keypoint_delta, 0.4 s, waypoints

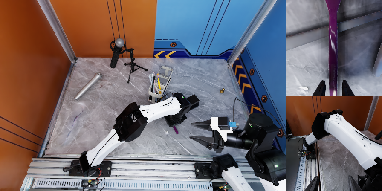R 180 530 185, -94 21 27, 27 -2 96, 42. L 165 823 335, 1 100 3, 91 -2 41, 24. Camera 849, 0 85 53, 100 0 0

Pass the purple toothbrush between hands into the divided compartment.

R500500500499500495501500504 L502511500494501490501499495
